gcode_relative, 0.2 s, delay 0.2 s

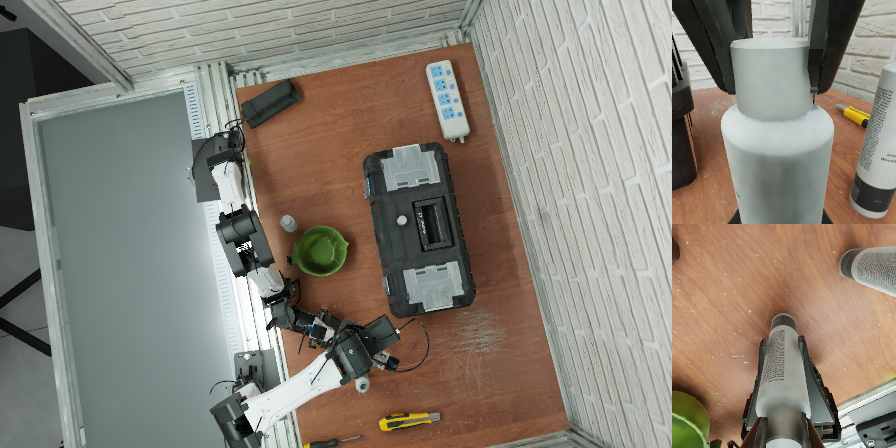R 266 -192 160, -1 0 -100, -51 -86 1, 20. L 266 -193 71, 91 -42 -1, -43 -91 0, 32. Camera 260 -65 1332, 1 13 -99, 99 -12 -1

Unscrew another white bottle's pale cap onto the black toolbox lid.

T1 G91 G1 X-0.4 Y-0.2 Z0.0 A0.2 B0.0 C21.2 S0.0
T2 G91 G1 X0.0 Y-0.3 Z-0.1 A0.0 B0.0 C0.0 S0.0
